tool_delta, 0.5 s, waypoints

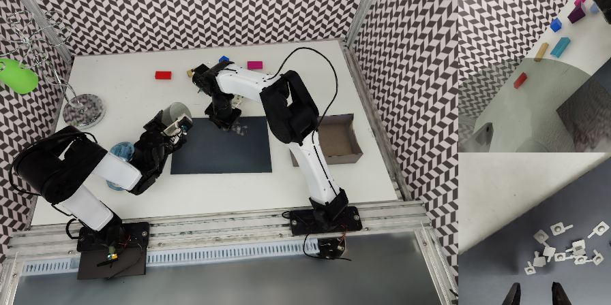R -32 805 516, 2 100 -3, 85 -3 -52, 28. L -200 736 494, 11 24 96, 64 72 -26, 77. Camera 836, -2 89 46, 100 2 0

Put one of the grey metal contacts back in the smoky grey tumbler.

R501496514501500500501 L500500500500500500489
